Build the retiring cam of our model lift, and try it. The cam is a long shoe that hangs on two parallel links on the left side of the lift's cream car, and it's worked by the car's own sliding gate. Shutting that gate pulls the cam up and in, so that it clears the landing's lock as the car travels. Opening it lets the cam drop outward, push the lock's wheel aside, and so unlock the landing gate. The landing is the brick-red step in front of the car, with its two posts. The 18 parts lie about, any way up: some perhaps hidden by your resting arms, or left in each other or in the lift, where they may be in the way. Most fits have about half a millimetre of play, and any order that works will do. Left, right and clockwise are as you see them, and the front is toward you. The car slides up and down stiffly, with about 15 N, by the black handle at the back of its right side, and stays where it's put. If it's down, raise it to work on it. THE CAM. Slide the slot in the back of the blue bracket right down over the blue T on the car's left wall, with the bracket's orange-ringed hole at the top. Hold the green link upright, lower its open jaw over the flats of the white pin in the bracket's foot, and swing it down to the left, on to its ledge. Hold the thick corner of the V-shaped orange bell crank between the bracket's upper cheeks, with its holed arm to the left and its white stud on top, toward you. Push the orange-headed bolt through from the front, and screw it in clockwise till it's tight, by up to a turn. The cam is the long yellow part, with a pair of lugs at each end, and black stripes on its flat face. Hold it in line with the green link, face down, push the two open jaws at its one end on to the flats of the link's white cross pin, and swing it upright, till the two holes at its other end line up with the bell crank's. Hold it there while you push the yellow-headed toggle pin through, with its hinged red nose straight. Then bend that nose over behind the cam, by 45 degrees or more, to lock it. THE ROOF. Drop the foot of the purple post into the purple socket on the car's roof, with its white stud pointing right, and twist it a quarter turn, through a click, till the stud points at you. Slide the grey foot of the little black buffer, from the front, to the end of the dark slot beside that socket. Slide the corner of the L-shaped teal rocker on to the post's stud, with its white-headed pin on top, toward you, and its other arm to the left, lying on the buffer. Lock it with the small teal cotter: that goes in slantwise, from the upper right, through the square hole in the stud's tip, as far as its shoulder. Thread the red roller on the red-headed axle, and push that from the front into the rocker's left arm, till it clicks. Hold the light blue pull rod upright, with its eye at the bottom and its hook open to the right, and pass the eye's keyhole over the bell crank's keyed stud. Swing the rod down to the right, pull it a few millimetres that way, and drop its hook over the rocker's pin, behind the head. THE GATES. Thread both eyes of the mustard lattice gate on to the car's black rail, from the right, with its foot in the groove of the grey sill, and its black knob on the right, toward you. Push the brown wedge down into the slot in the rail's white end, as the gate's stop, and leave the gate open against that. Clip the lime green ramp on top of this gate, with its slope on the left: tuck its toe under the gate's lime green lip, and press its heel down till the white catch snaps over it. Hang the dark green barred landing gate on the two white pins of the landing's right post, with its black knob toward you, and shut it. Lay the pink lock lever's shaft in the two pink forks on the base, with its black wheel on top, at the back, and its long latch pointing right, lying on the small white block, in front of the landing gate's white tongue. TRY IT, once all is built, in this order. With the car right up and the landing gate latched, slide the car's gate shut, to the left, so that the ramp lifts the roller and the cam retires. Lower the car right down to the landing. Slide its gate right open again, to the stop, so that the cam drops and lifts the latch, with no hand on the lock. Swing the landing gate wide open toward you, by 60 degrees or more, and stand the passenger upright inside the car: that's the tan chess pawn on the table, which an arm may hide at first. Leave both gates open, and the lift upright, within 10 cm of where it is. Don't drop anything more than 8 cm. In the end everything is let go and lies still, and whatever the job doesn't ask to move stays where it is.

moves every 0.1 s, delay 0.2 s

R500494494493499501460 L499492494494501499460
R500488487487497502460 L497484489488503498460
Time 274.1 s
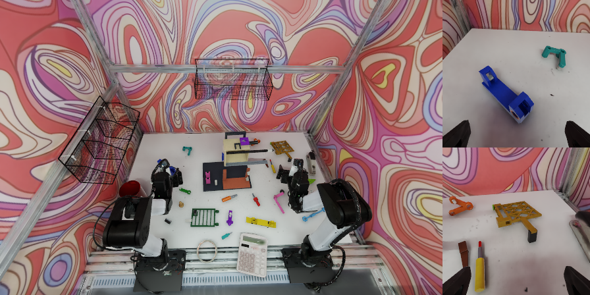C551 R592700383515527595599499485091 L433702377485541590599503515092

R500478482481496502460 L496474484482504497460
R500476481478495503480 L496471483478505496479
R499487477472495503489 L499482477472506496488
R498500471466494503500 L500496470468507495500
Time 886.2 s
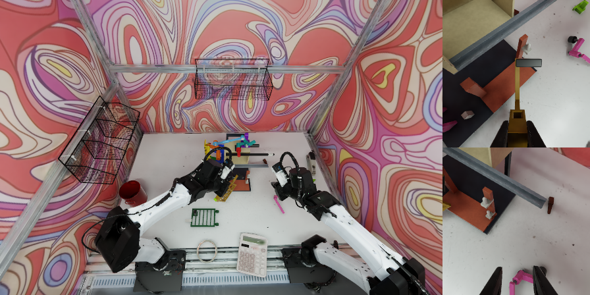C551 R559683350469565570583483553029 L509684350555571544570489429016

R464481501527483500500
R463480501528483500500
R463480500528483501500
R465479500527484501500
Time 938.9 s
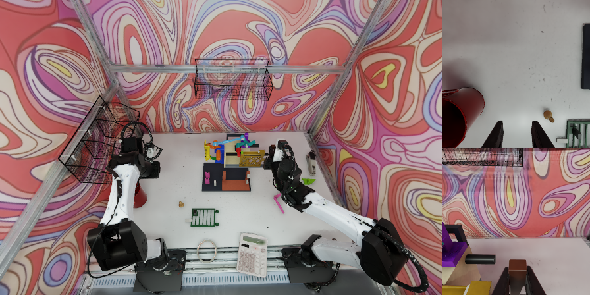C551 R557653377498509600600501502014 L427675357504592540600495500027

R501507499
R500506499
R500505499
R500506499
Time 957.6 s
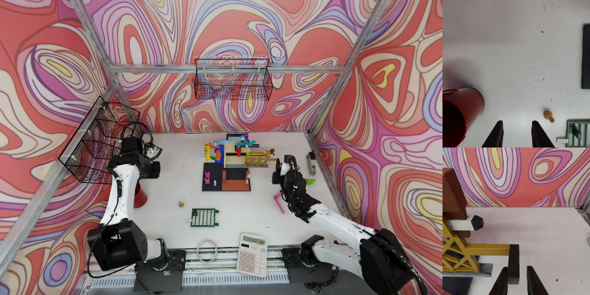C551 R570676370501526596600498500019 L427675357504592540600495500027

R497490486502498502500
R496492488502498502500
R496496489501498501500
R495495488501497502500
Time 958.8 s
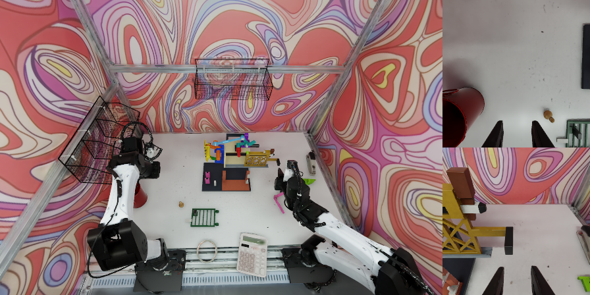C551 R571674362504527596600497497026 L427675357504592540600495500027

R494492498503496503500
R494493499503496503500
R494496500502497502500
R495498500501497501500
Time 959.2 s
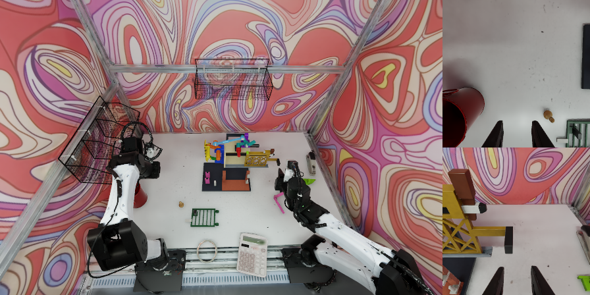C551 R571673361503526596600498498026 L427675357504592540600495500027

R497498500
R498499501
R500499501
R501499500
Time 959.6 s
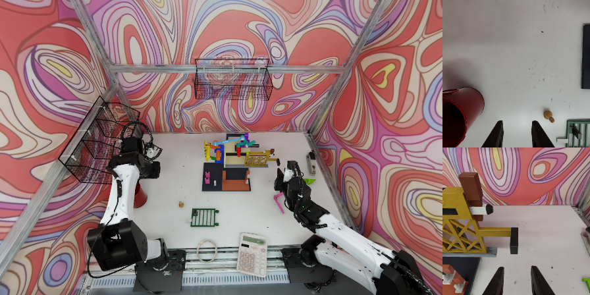C551 R569672361500526597600499500026 L427675357504592540600495500027

hold
hold
R508496497499504504512
R515492494497506508512
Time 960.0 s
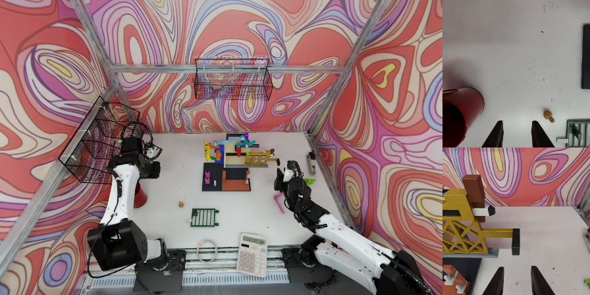C551 R569672361499525597600500501026 L427675357504592540600495500027

R524488490495509512507
R529485488493512514500
R533485487491514516500
R534490485488515516500
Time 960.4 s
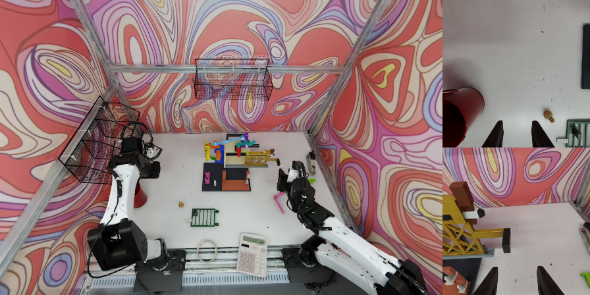C551 R575669359504527596599509493038 L427675357504592540600495500027

R537498486485516515500
R536503486484516514500
R533508488482516513500
R530511490482516512500
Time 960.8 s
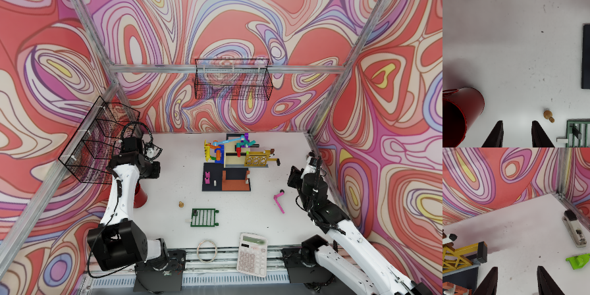C551 R587663356516535592594523475038 L427675357504592540600495500027

R526513494481516512500
R524517497480516512500
R521519499480516512500
R519519500481516512500
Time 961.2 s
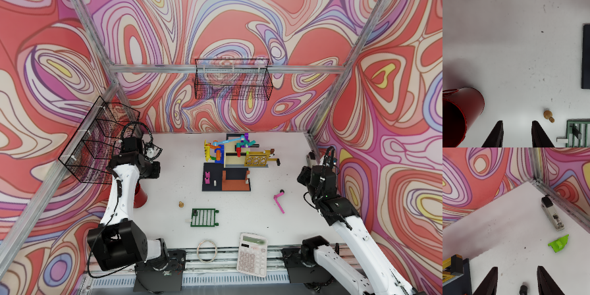C551 R596665355526551582585529455038 L427675357504592540600495500027

R516519501483517512500
R514518503484518513500
R512521505484518513500
R512522506484519513500
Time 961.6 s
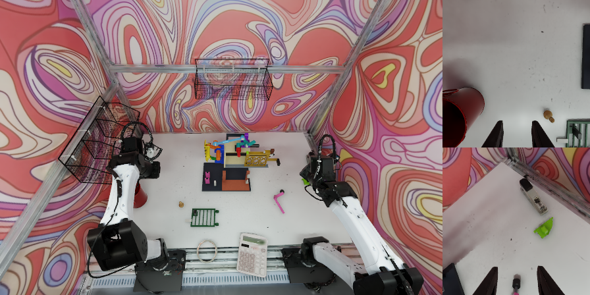C551 R602671358532568566572528437038 L427675357504592540600495500027

R511524507485520512500
R511525508486520512500
R511527508486521511500
R512528508486522511500
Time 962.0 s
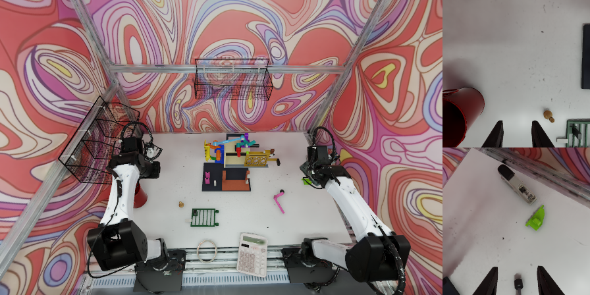C551 R605679362534580549556525421038 L427675357504592540600495500027

R513529508487523510500
R513531507487523510500
R514533505487523510500
R515533504487523509500
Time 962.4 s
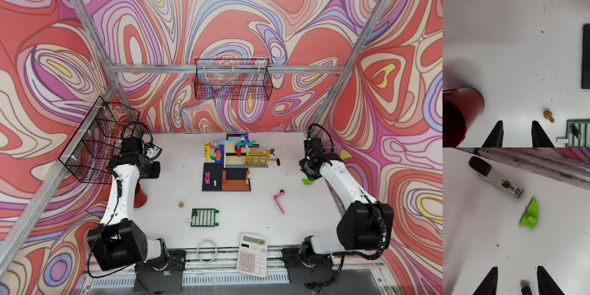C551 R609688367534589532535520409038 L427675357504592540600495500027

R510523499490517507500
R509521497490515505500
R508519496491514505500
R510520498490514504500
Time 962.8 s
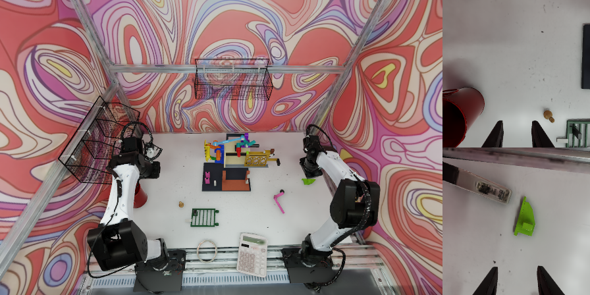C551 R613697370531593519517514402038 L427675357504592540600495500027

R508520495490512504500
R506516493490510503500
R505513493491509503500
R505511493492508502500
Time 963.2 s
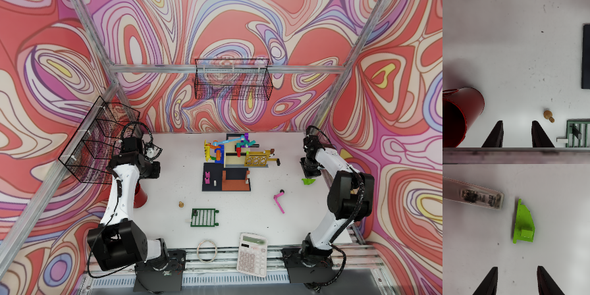C551 R615702372529595512505511401038 L427675357504592540600495500027

R505512492492507502500
R505512491491507502500
R505512492491506502500
R505511491492506501500
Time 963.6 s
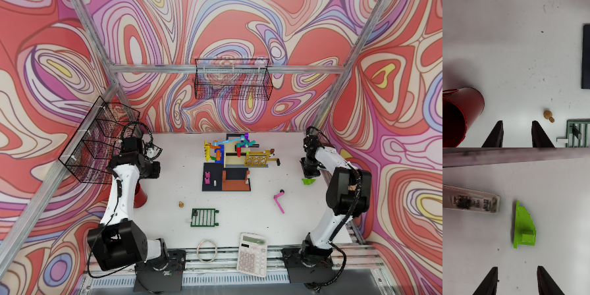C551 R616705373528596509499509400038 L427675357504592540600495500027

R503508490492504501500
R502506490492503501500
R502505490493502501500
R502505490493502500500
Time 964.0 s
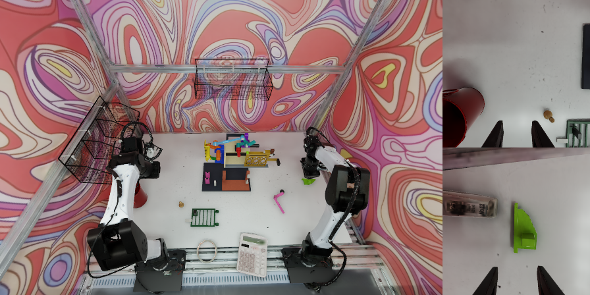C551 R617706373527596507495508400038 L427675357504592540600495500027

R502505489493502500500
R502505489493501500500
R502504490493501500500
R502502492495501500500
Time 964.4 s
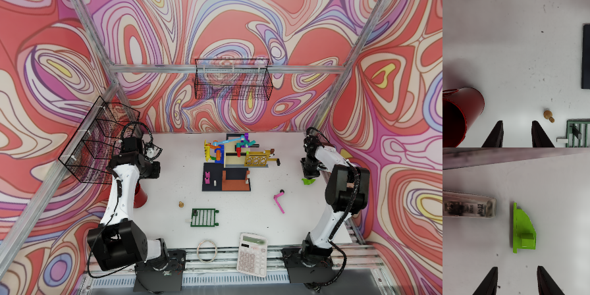C551 R617707373526596505495506400038 L427675357504592540600495500027

R501500495497501499500
R501499497
hold
hold
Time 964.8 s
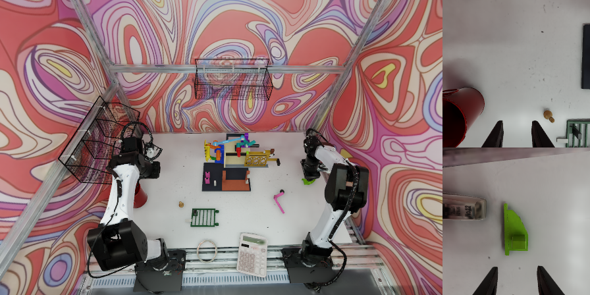C551 R617708371526597500493502400038 L427675357504592540600495500027

hold
hold
hold
hold
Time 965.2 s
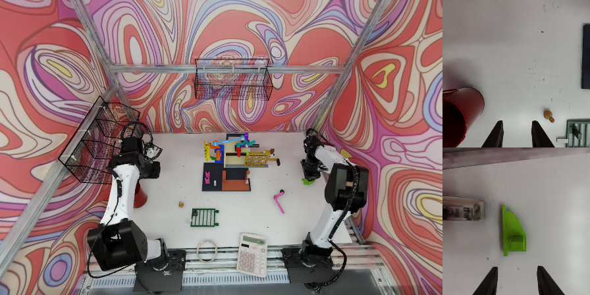C551 R617708370527596500493502400038 L427675357504592540600495500027

hold
R502508501
R504514501
R504515500499499500500
R504518498
R504518496
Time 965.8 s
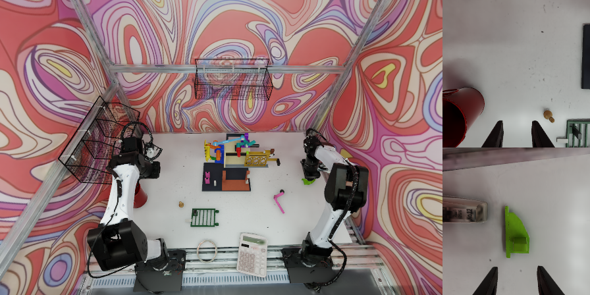C551 R618709372527596501493503400038 L427675357504592540600495500027

R504517496
R504516496
R503515497
R503515496
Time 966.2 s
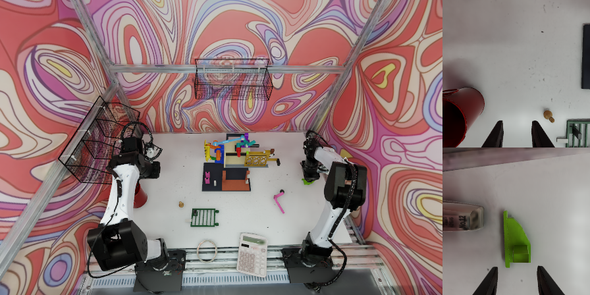C551 R619712372527596500492502400038 L427675357504592540600495500027

R502515495
R502513496
R501510496
R500508496
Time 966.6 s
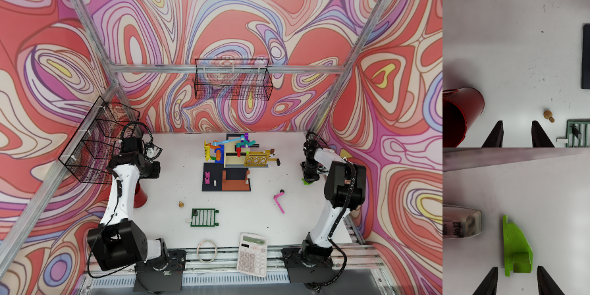C551 R620715372527596500492503400038 L427675357504592540600495500027

R500507495
R500507495498498501500
R500507494498498501500
R499505495
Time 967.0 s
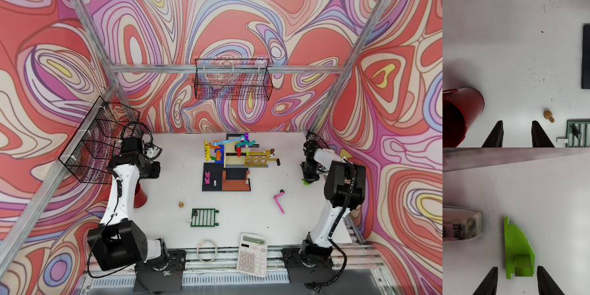C551 R620715372527596501492503400038 L427675357504592540600495500027

R499503497
hold
hold
hold
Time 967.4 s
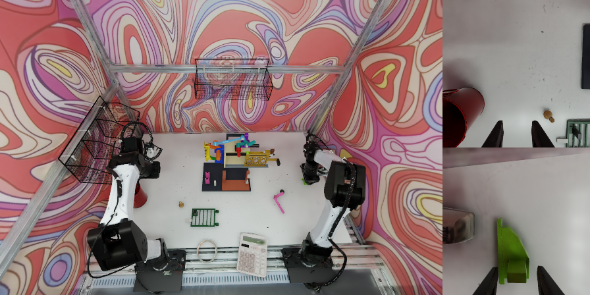C551 R621717370527596499494501400038 L427675357504592540600495500027

R499500500500500501462
R499500500500500501462
R499500500500500501484
R499500500500500501484
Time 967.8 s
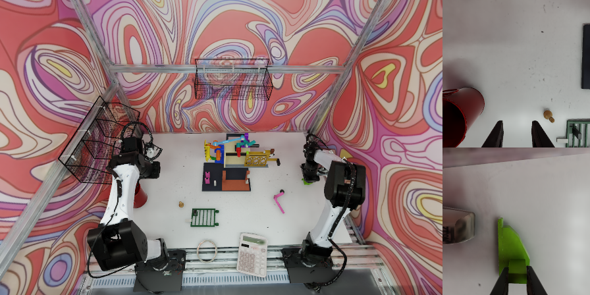C551 R621717371527596499494501400016 L427675357504592540600495500027

R499500500500500501484
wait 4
R499488500
R499475500
R496463496501496499490
R495454495504492496490
R492445488506486494490
R491440484508482492490
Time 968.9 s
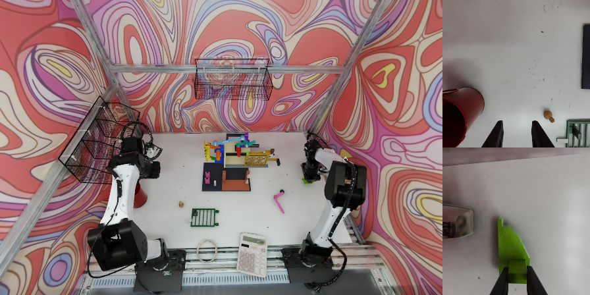C551 R620713369525597498496499400016 L427675357504592540600495500027

R488444478508478490490
R488449476507476488490
R491456477506475486490
R493460480506475485490
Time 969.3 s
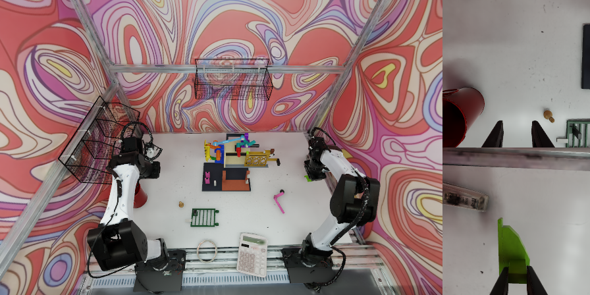C551 R615697363528595512515508401016 L427675357504592540600495500027

R495465484507476485490
R496468487507476484490
R497471493508476484490
R498473499509476483490
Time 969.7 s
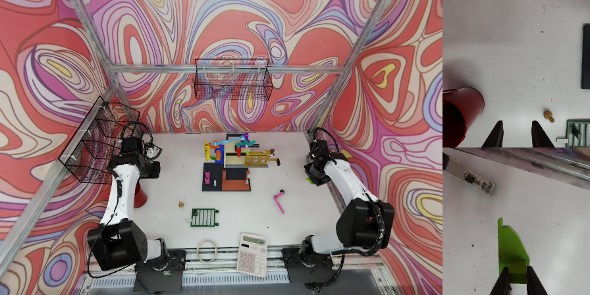C551 R612688356532592523540509409016 L427675357504592540600495500027

R499475505509476482490
R499475509510476482490
R500475515510476482490
R500474518511477481490
